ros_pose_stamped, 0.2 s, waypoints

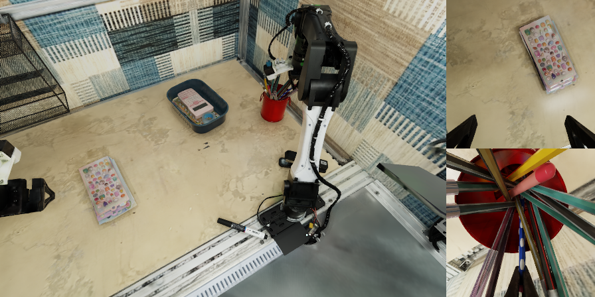R 330 -542 138, -2 -7 -100, 83 -56 2, 4. L 267 279 204, 38 -15 -91, -35 -94 1, 94. Camera -136 7 701, 51 -28 -81, -49 -87 0
right_pose: {position: {x: 0.3301, y: -0.5423, z: 0.1377}, orientation: {x: 0.883, y: 0.469, z: -0.023, w: 0.025}}
right_gripper: {position: 0.0039}
left_pose: {position: {x: 0.2668, y: 0.2792, z: 0.2042}, orientation: {x: 0.963, y: -0.171, z: 0.206, w: 0.039}}
left_gripper: {position: 0.0940}

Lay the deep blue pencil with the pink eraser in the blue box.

right_pose: {position: {x: 0.3196, y: -0.5490, z: 0.1647}, orientation: {x: 0.883, y: 0.466, z: -0.037, w: 0.042}}
right_gripper: {position: 0.0000}
left_pose: {position: {x: 0.2667, y: 0.2793, z: 0.2043}, orientation: {x: 0.963, y: -0.171, z: 0.206, w: 0.039}}
left_gripper: {position: 0.0939}
